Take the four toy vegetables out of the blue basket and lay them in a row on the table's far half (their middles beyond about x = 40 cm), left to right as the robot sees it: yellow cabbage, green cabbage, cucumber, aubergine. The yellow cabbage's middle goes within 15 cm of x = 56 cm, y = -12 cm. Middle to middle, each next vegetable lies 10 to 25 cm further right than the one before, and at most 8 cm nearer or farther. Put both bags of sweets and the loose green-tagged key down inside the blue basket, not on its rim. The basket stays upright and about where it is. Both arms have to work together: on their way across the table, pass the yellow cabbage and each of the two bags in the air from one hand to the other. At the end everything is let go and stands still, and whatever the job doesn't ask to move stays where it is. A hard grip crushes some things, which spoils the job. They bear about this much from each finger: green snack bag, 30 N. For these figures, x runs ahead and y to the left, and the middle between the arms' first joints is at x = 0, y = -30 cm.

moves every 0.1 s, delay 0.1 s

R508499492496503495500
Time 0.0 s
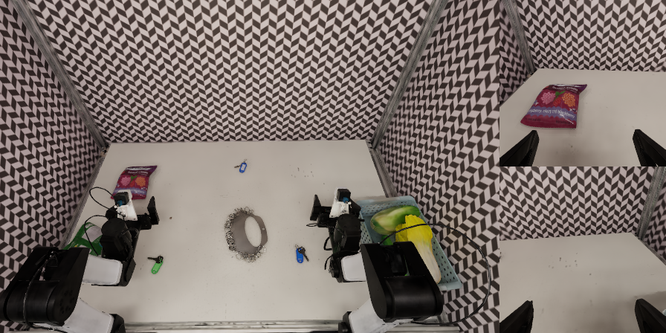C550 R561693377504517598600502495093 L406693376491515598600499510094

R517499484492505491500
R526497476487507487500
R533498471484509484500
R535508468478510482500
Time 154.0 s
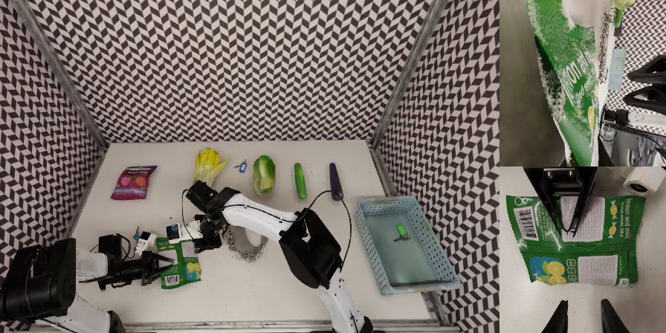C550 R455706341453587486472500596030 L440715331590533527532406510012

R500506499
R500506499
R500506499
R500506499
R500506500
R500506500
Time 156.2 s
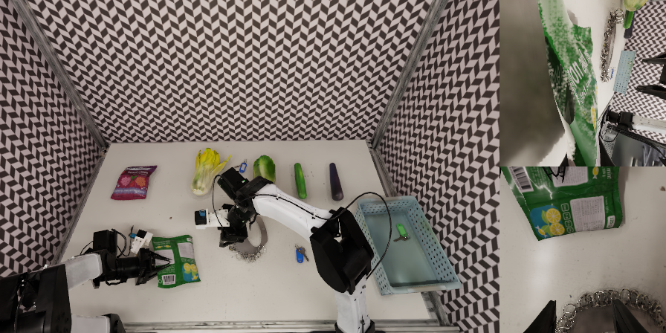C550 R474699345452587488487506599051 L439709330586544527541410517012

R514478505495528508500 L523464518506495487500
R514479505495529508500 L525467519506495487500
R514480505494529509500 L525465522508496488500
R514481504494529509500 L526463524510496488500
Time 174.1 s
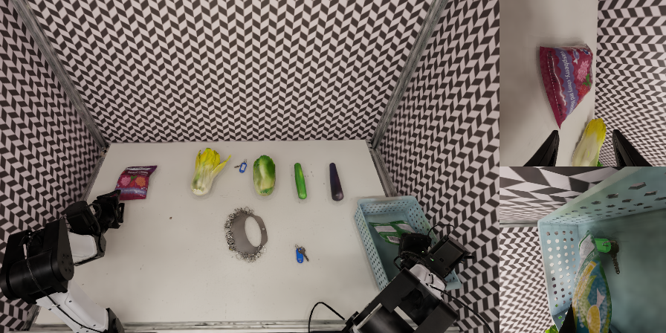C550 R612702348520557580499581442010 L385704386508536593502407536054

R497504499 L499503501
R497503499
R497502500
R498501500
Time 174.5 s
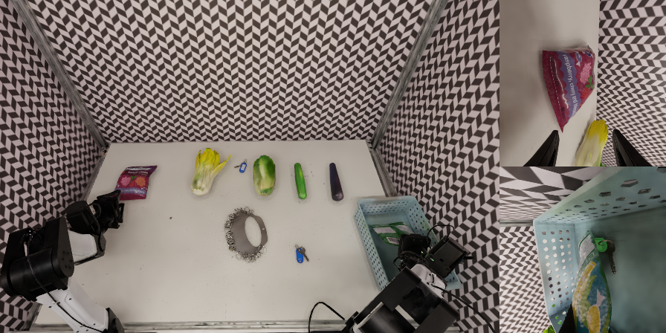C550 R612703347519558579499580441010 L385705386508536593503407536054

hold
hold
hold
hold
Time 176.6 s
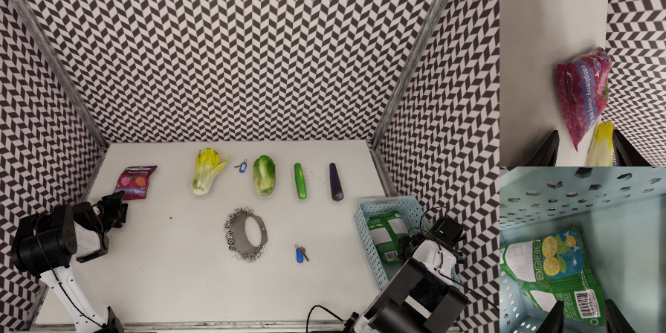C550 R612710335520591535494537407037 L384714391513534593505406534054

R497484486494501499500 L503508498497500499500
R498486488495501499500 L503507498497500499500
R498488489495501499500 L502507498497500499500
R498487489495501498500 L502507498497500499500
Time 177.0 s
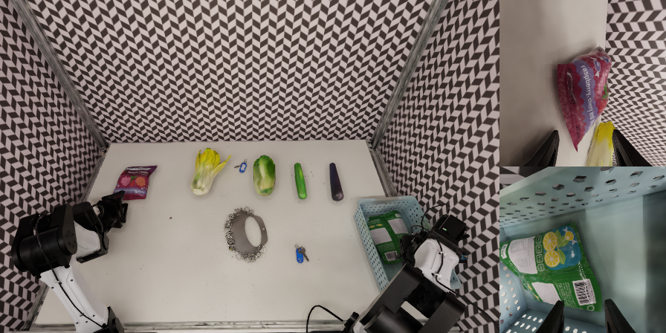C550 R611706334520592534494536407037 L384714391513534593505406534054

R499486490496501498500 L501507497
R500487490496501498500 L501507497
R501490491496502498500 L500507497
R501493491496502498500 L501507498
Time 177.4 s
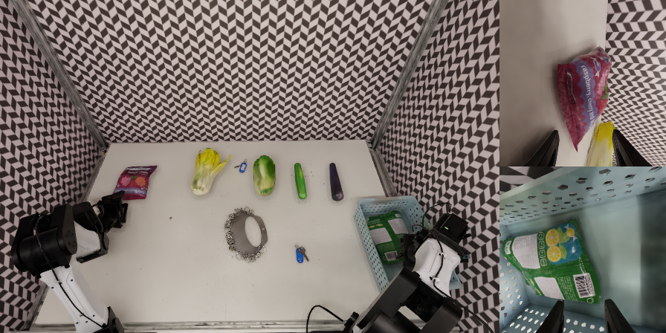C550 R610704333520592534495535407037 L384714391513534593505406534054

R502495492496502498500 L501507498
R502494493496502498500 L501507498
R503494493496502498500 L501506497
R503494493497502498500 L501506497
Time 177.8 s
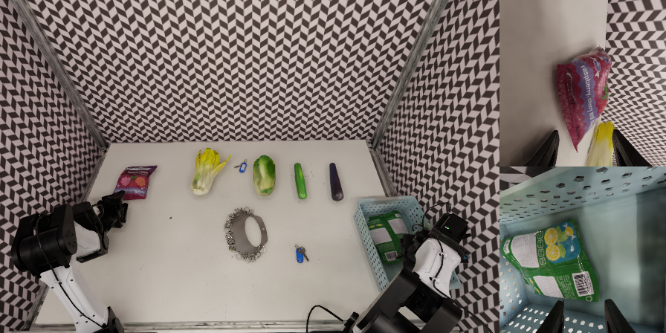C550 R610704333519592533494534406037 L384714391513534593505406534054

R502496494497501498500 L501506497
R501498495 L501506497
R501499497 L501506497
L501506498
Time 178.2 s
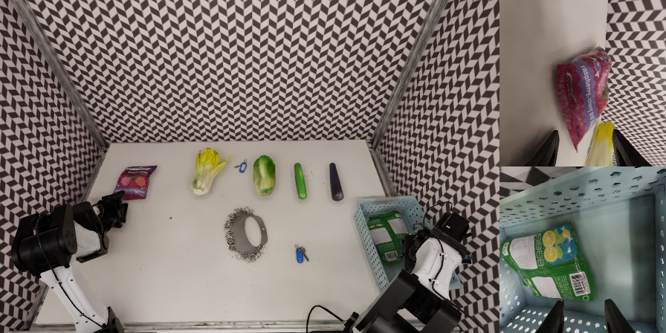C550 R611702331521593530494532405037 L384714391513534593505406534054

L501505498
L501505498
L501505498
L501505498
L501504498
L501505498
L501505498
L501504498
L501504498
L501504498
L501504500
L501503502
L502503508
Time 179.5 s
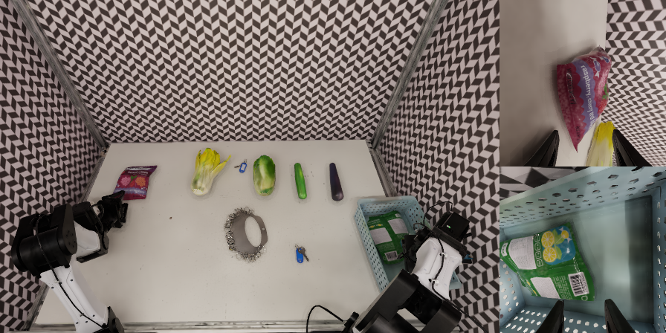C550 R611702331522593529494531405037 L384714391513534593505406534054

L503504513
L504504518
L505503520
L504503513
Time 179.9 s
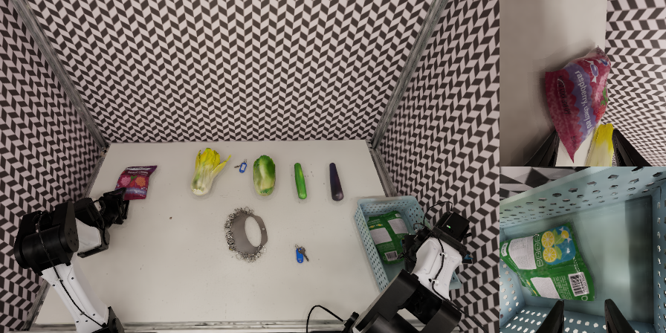C550 R611702331522593529494531405037 L384714396515534593505406534054

L503504512
L502504511
L502503513
L502504509
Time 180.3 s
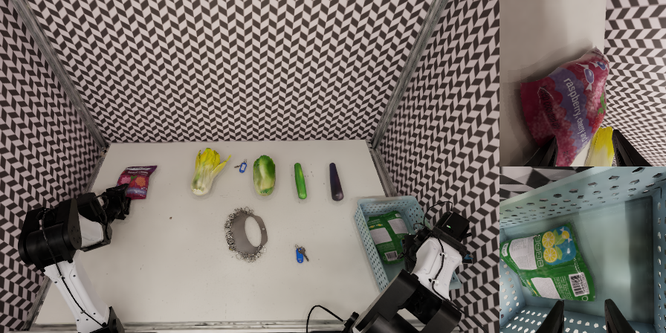C550 R611702331522593530494532405037 L385714400515535593505406534054

L502503507
L502504508
L502503510
L502503510
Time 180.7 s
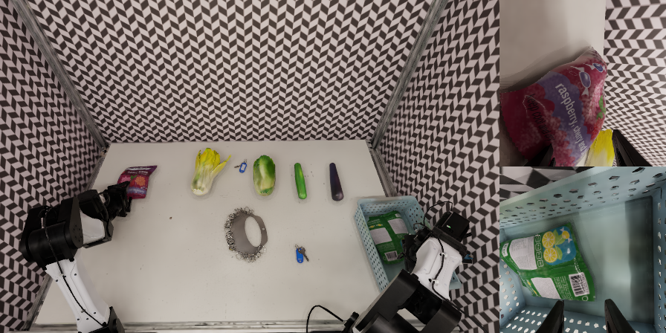C550 R611702331522593530494532405037 L385714402515535593505406534054

L502504508
L502504505
L501504503
L501504502
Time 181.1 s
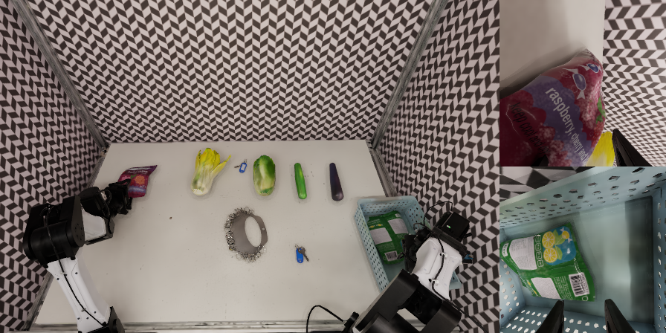C550 R611702331522593530494532405037 L386714404515535593505406534054

L501504502
L501504502
L501504502
L501504502
L501504502
L501504501
L501503500
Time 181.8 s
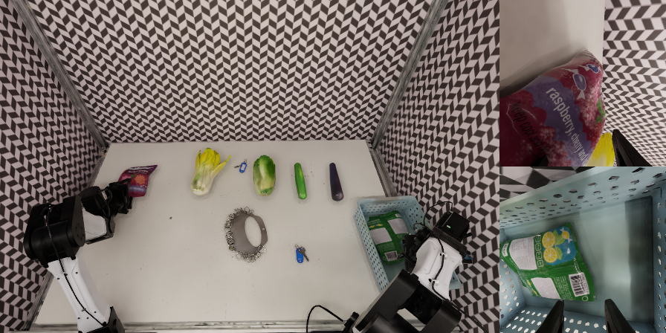C550 R611702331522593530494532405037 L386714405514535593505406534054

L501503499
L501503499
L501503499
L501503498499500499494
L501503498499500499494
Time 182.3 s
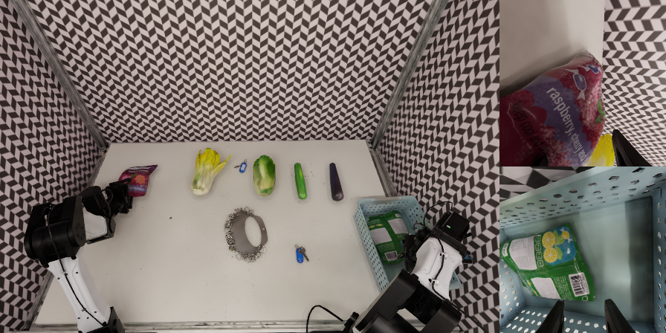C550 R611702331522593530494532405037 L386714405513535593505406535053

L501502499499500499489
L501500499500500499489
L501499499500500500489
L502497500501500500489
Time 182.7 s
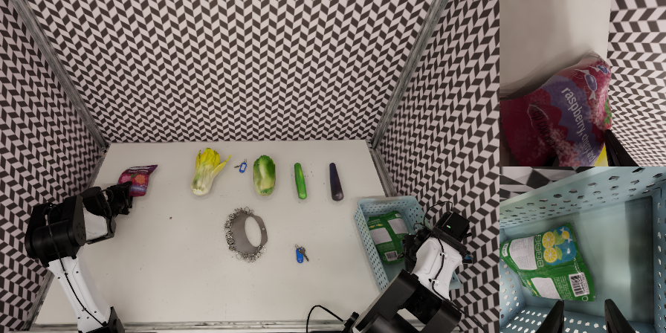C550 R611702331522593530494532405037 L386716405513537592504407537038

L502496500502501500489
L501495501502501500489
L500494501502501501489
L500494501502501501489
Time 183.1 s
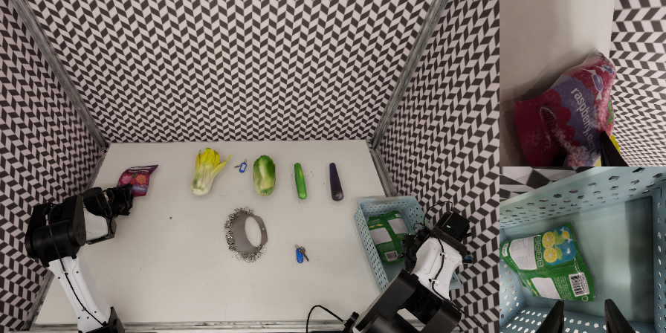C550 R611702331522593530494532405037 L386716404513538592503407537026

L500495501502500501489
L500497500501500501489
L499498500500500500490
L499499500500500500491
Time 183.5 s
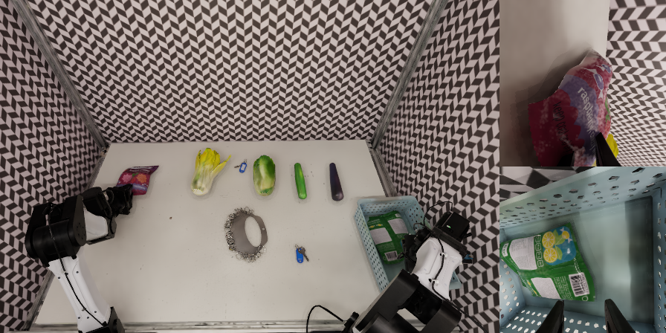C550 R611702331522593530494532405037 L386715405514536592504407536018

L499499500500500500491
L499500500500500500492
L499500499499500500492
L499501499499500500495
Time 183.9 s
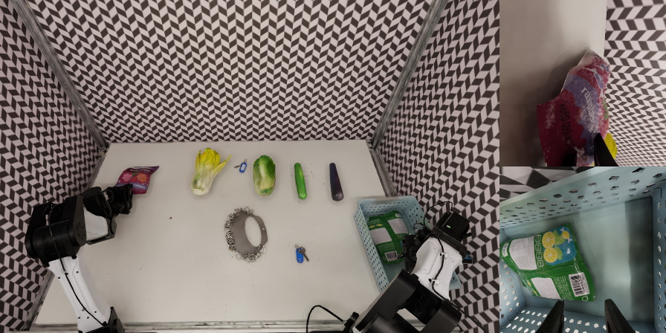C550 R611702331522593530494532405037 L386715405514535593504406535016

L499501499499500500504
R495486501501500500528 L499497499
R491471501502500500528 L499493498
R489467501502500500516 L499491498
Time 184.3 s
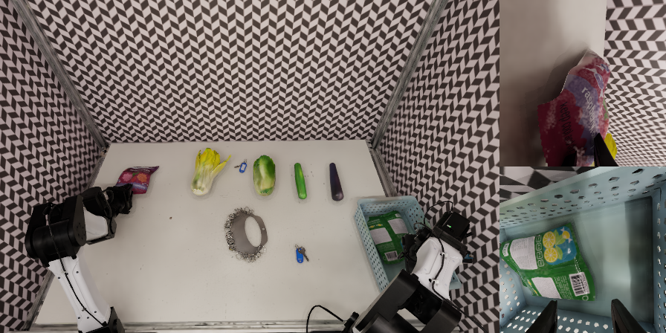C550 R611700331522593530494532405064 L386714405514535593504406535015

R481469501509498501500 L499487498
R471478500515496504500 L499483498
R461485501519494507500 L498479498
R455491503521492508500 L499476499
